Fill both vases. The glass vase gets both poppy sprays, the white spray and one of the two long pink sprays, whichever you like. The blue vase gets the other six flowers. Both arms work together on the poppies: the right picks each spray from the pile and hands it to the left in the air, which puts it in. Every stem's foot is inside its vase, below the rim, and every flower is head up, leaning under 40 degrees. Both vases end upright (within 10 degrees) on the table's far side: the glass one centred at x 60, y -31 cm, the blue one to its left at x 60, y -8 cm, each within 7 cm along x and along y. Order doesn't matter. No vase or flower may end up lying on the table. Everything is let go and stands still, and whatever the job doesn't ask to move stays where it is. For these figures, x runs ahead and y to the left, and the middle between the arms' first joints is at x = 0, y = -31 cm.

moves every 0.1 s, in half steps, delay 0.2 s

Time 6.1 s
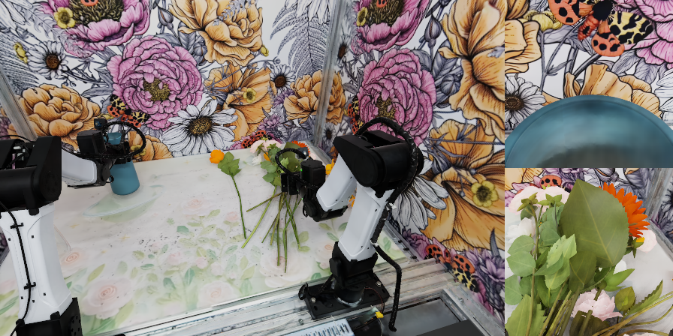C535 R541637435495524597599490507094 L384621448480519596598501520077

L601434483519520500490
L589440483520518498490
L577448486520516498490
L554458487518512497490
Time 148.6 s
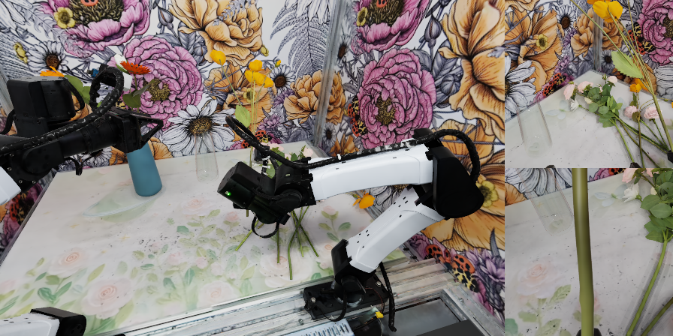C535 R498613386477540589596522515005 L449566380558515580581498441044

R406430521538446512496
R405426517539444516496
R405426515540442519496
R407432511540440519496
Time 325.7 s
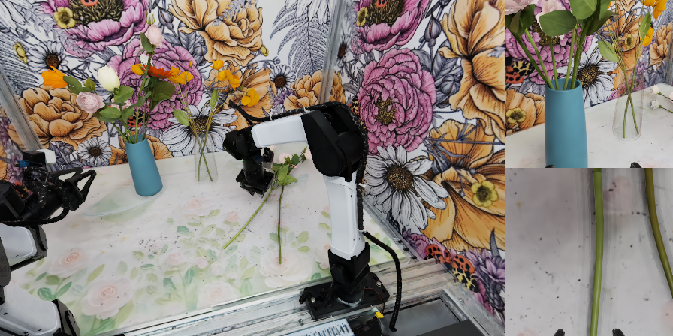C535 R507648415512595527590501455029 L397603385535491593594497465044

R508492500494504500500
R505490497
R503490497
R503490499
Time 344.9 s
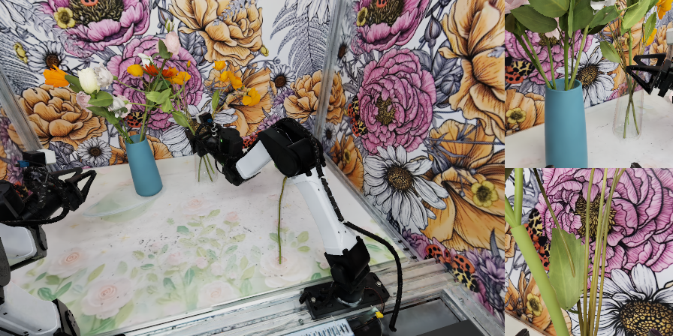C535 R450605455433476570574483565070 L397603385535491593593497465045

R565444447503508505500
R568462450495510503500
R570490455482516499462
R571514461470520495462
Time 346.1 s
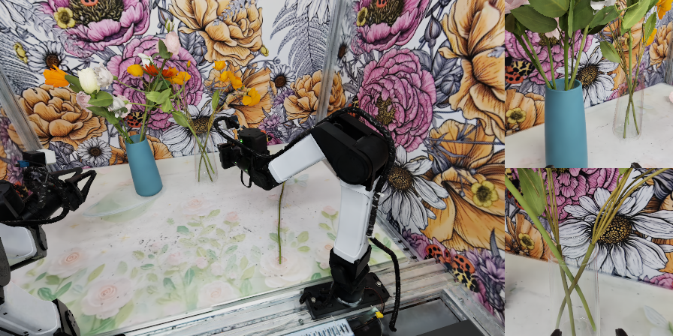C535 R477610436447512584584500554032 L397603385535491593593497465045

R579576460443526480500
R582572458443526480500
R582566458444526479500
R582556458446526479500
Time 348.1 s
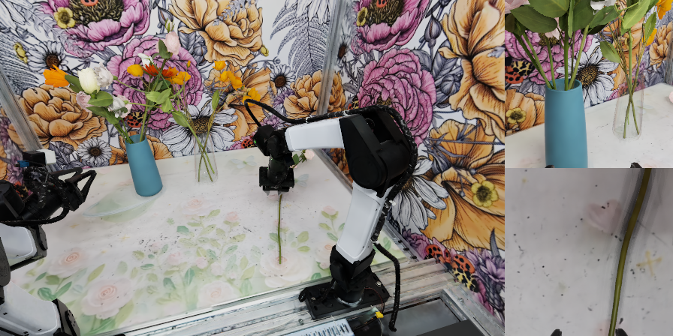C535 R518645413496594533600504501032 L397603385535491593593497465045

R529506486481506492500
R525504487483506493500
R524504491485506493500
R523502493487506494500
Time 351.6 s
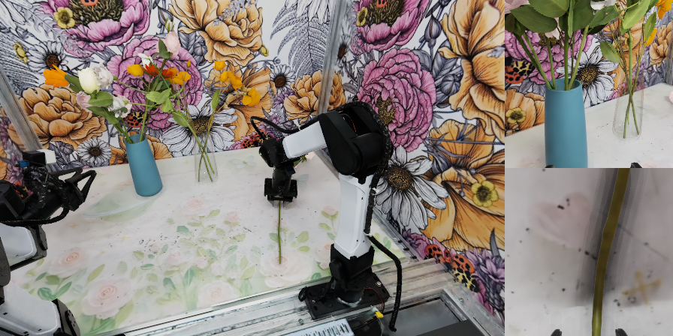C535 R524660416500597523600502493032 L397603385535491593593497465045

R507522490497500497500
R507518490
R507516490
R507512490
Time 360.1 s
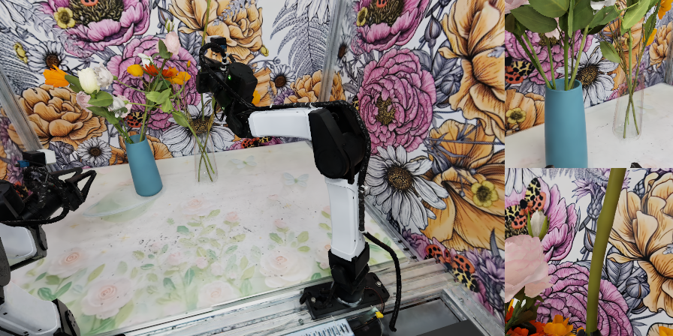C535 R464545445451455575584498554005 L397603385535491593593497465045

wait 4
R499504502
R497508501
R492520504498500499496
R487530507
R482544511497500497496
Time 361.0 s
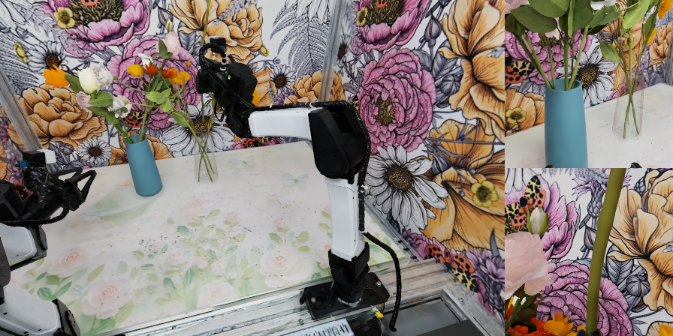C535 R464545446451456575584498554005 L397603385535491593593497465045

R477556512495500494496
R478564510495500494496
R477568507496500492496
R479574506494500492496
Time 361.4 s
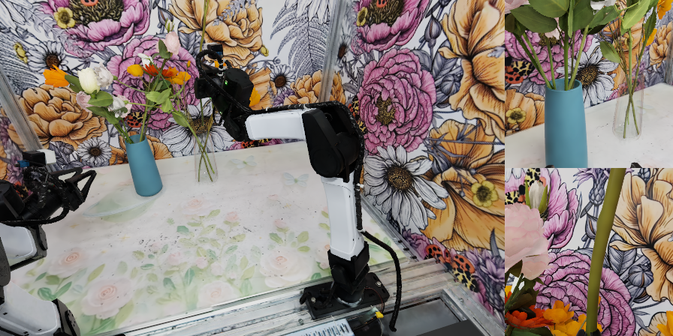C535 R462551448450458576584497554005 L397603385535491593593497465045

R481578507492500491496
R484582505492500491496
R487582507492500491496
R490582505494500492496
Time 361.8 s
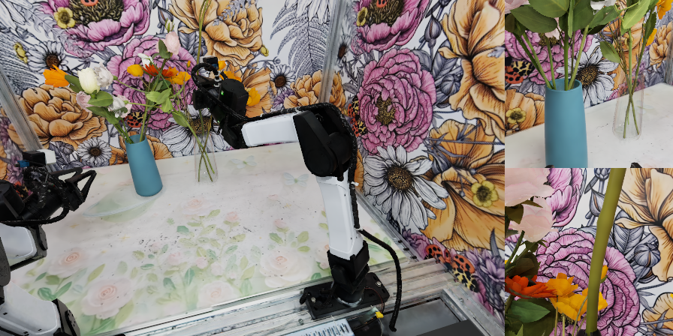C535 R459560450448463577584495554005 L397603385535491593593497465045

R492582504496500492496
R497582501
R500582500499500497496
R504584501
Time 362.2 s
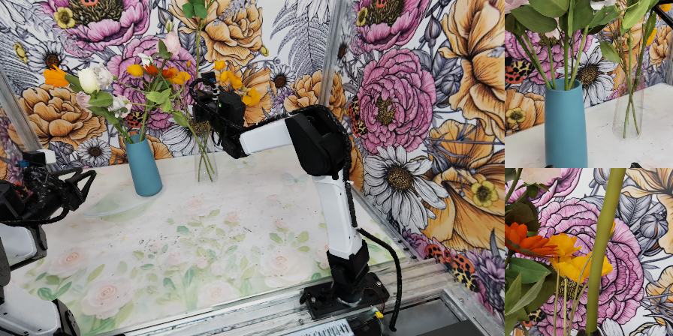C535 R457572451447469579584493554005 L397603385535491593593497465045

R506584502500500500496
R508580500
R509572499500500500496
R509556497
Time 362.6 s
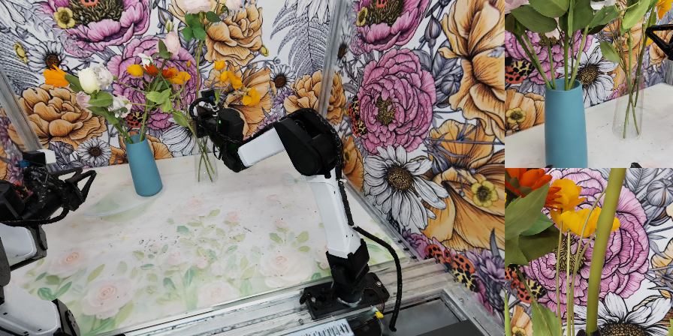C535 R456586452446472579583492554005 L397603385535491593593497465045

R511544499
R513536500503500503496
R513536500502500501496
R513534500
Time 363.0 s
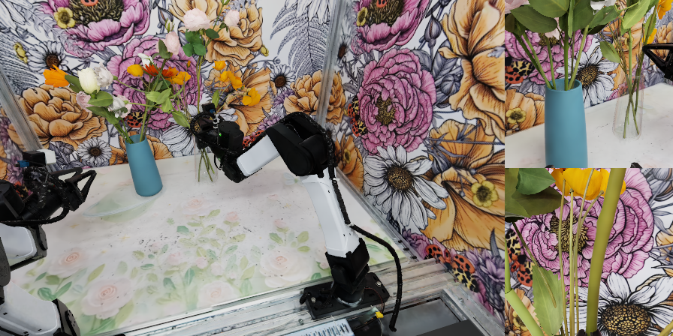C535 R456595452445474580583492555005 L397603385535491593593497465045

R511530499
R509528499500500500496
R509530499499500497496
R511532499
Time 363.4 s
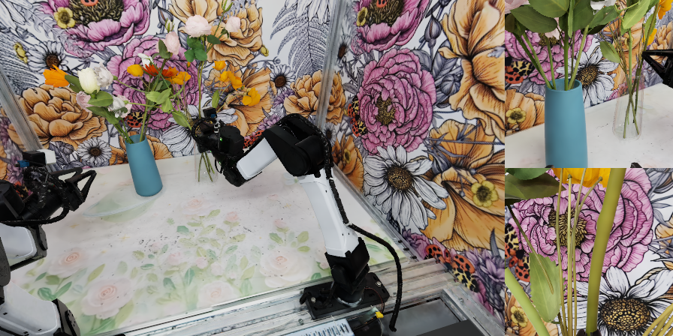C535 R456598453446474580584492554005 L397603385535491593593497465045

R511532499
R511528499
R509524499
R509516499
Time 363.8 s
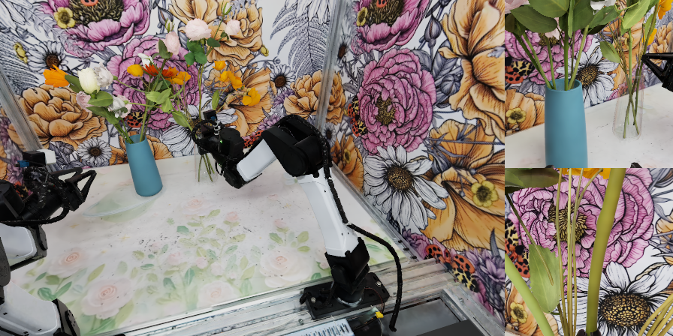C535 R456601453446474580584491554005 L397603385535491593593497465045

R509514497
R509514499
R509514499
R507512498
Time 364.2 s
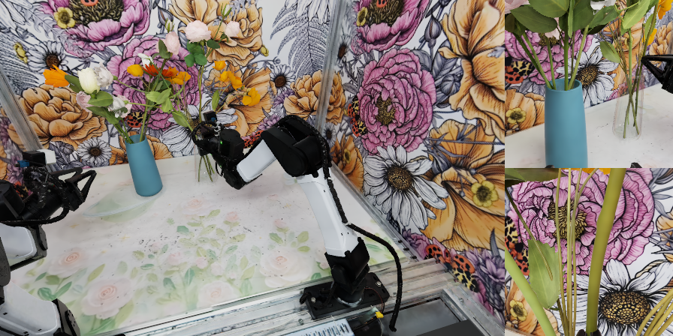C535 R456602453446475580584491554005 L397603385535491593593497465045

R504510499
R501504498
hold
hold
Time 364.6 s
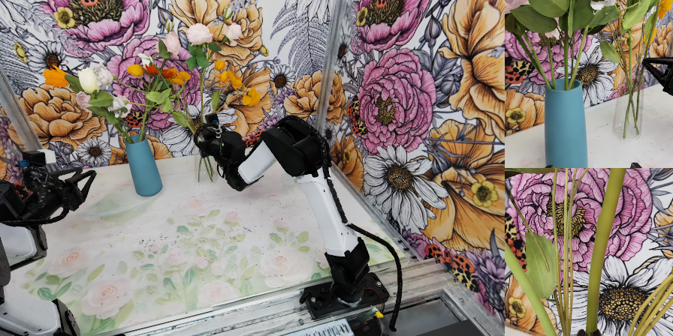C535 R458603453446475580584491554005 L397603385535491593593497465045

hold
hold
R500500500498500499540
R498500499498500499540
R500500500498500499537
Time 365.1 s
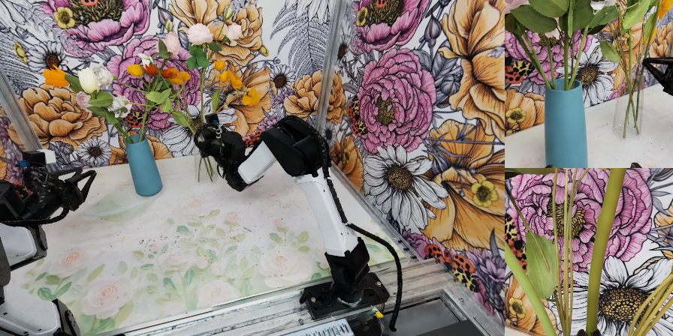C535 R458603453445474580584491554011 L397603385535491593593497465045

R500500500498500499511
R500500500498500499506
hold
hold
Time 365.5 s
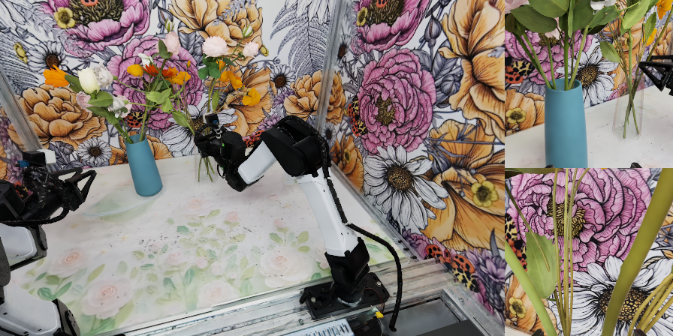C535 R458603453445475580584491554053 L397603385535491593593497465045

hold
hold
hold
R501496498
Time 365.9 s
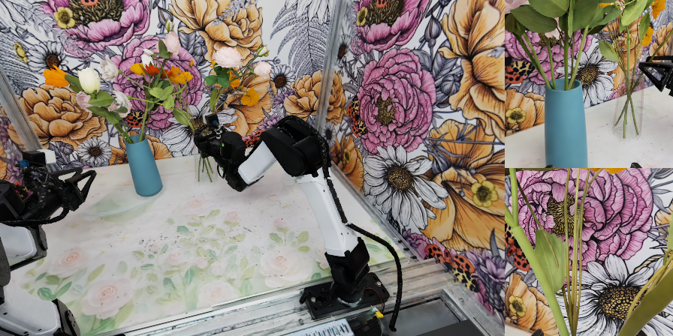C535 R458604453445475580584491554053 L397603385535491593593497465045

R501494498
R504490495
R507488490
R515480479
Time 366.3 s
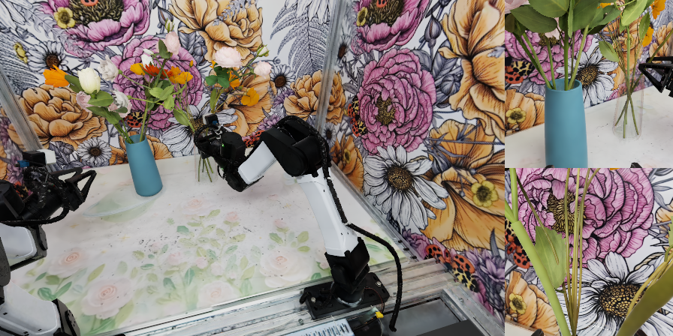C535 R458604453445476580583491554053 L397603385535491593593497465045

R520466469505502504500
R531452455506502506500
R539444447508502509500
R546444433510502509500
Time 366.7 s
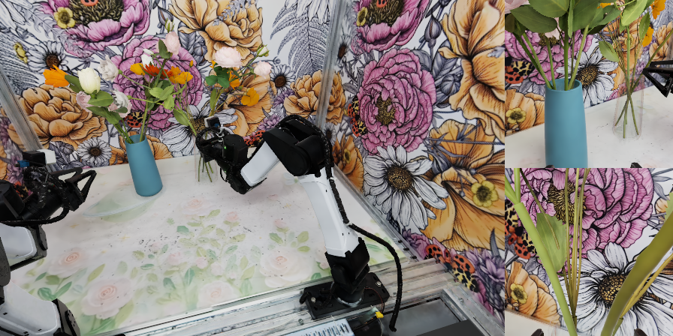C535 R460607451445479581583490555053 L397603385535491593593497465045

R548446425510502509500
R537452442510504509500
R539458443510504509500
R541464441510504509500
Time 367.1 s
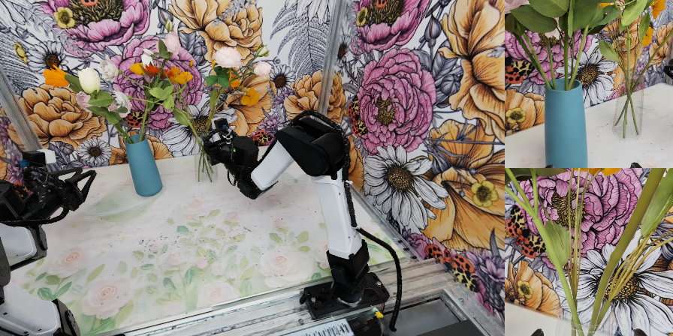C535 R467603441444479580583490555053 L397603385535491593593497465045

R547474435506504506500
R533466454508504509500
R526462462510504509500
R523470467508504507500
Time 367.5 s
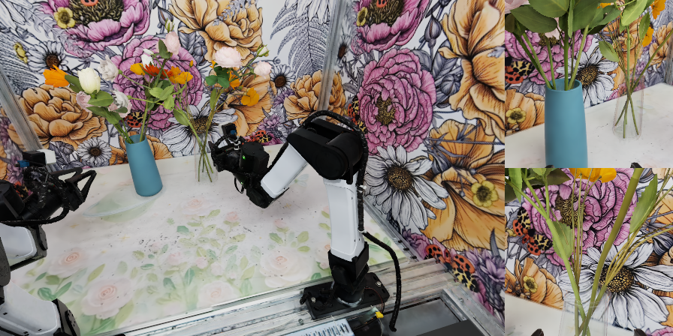C535 R473602431444479580583491555053 L397603385535491593593497465045

R525480466505504504500
R522478469505502504500
R518474474506502506500
R515476479506504506500
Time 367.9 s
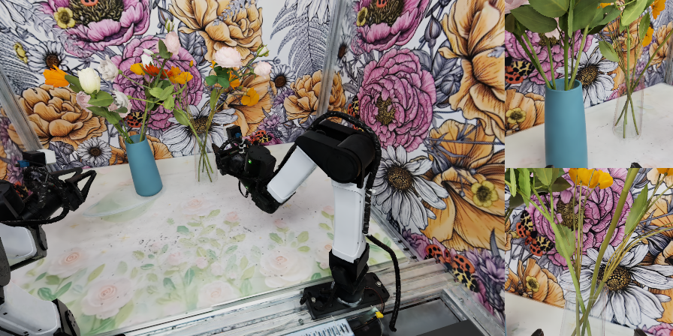C535 R476601426445478580583491555053 L397603385535491593593497465045

R510482480505502504500
R510482480505502504500
R513480479505502504500
R512480481505502504500
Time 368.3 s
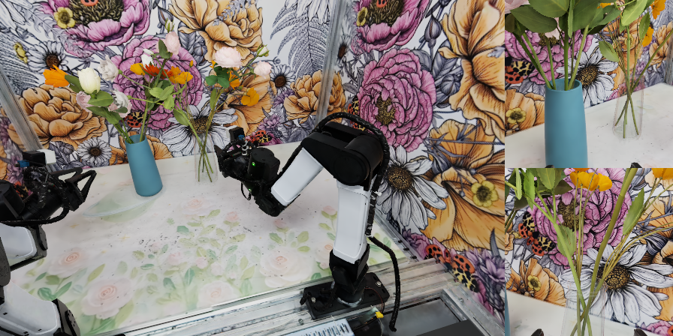C535 R478601423444478580583491555053 L397603385535491593593497465045

R509480486505502504500
R505482491505502506500
R504484495505502504500
R504484495505502504500
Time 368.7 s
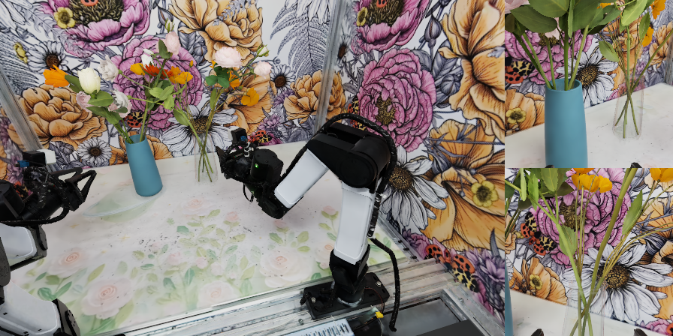C535 R479601421444478580583490555053 L397603385535491593593497465045

R504484495505502504500
R504484495505502506500
R503484497505502506500
R503488497
R503492499
R500496500
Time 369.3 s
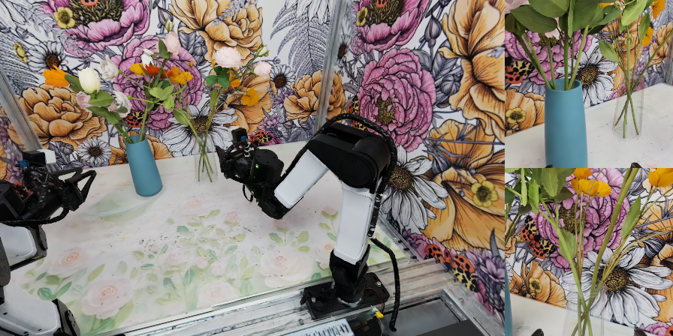C535 R480599421445476580583491555053 L397603385535491593593497465045

hold
hold
hold
hold
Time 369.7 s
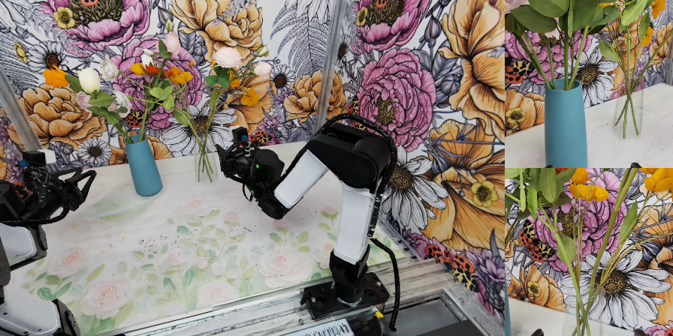C535 R480598421446475580584491554053 L397603385535491593593497465045

hold
hold
hold
hold
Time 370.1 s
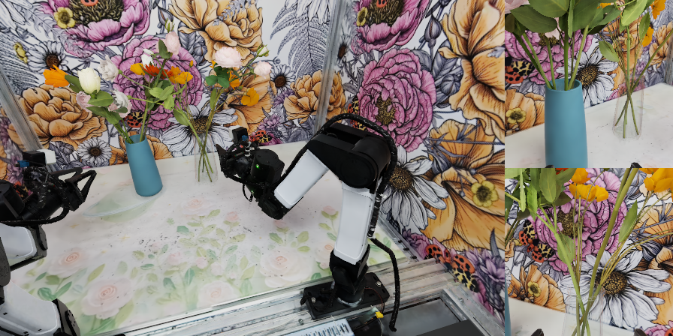C535 R480598421446475580584491554053 L397603385535491593593497465045

hold
hold
hold
hold
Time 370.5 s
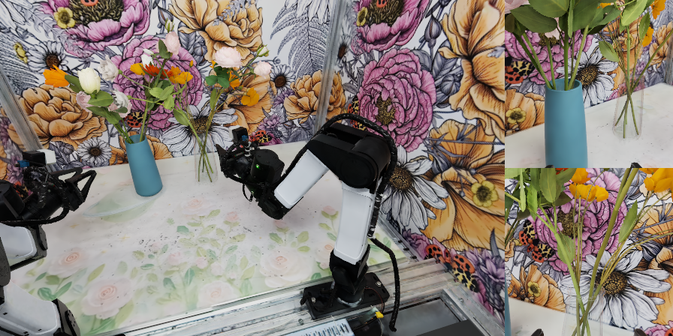C535 R480598421446475580584491554053 L397603385535491593593497465045

hold
hold
hold
hold
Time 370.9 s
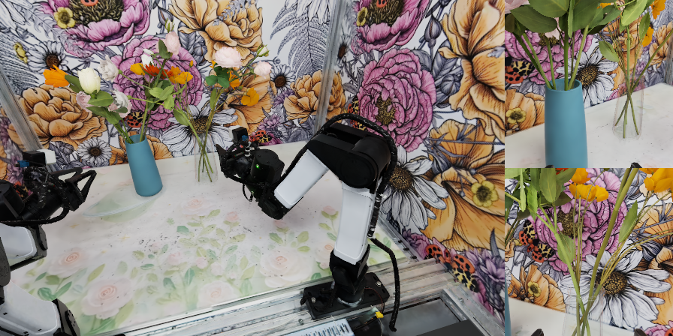C535 R480598421446475580584491554053 L397603385535491593593497465045

done
